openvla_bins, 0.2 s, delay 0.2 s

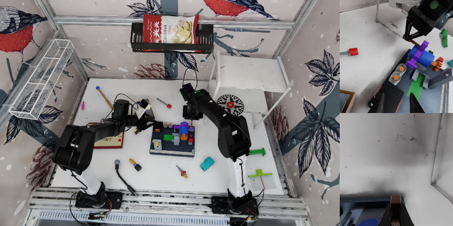R 121 25 1009, 6 36 93, 99 6 -8, 11. L -85 38 953, 87 0 49, 41 55 -73, 31. Camera 932, 0 -54 -84

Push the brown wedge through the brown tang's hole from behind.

128 128 128 127 128 128 0 128 128 128 128 128 128 85
